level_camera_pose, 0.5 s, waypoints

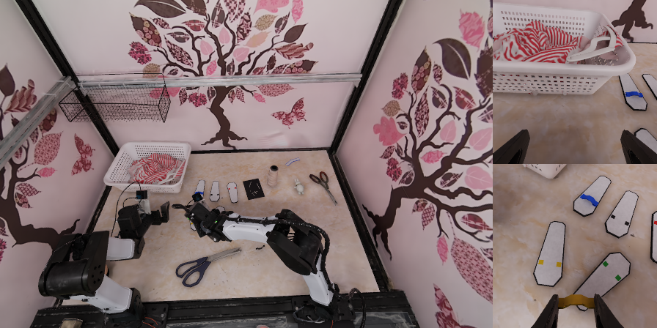R -161 816 429, -31 75 59, 86 -5 51, 36. L -371 812 492, 8 38 92, 100 -7 -6, 94. Camera 894, 0 75 66, 100 0 0
R460704357469575559586495551036 L407703373508538592600493494094

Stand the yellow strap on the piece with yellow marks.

R450705355466557575591499542032
